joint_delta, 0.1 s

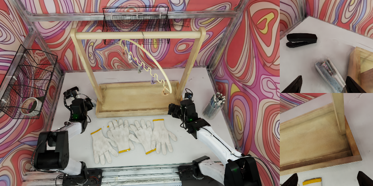R joints 18 65 36 -11 8 29, 326 -227 137, 77 9 -64, -13 -95 -30, 93. L joints -2 88 34 28 -14 -16, 415 340 110, 86 24 -45, 33 -93 15, 67. Camera -128 2 987, 55 -2 -83, -4 -100 -1

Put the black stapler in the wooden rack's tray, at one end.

L507543586389434363499
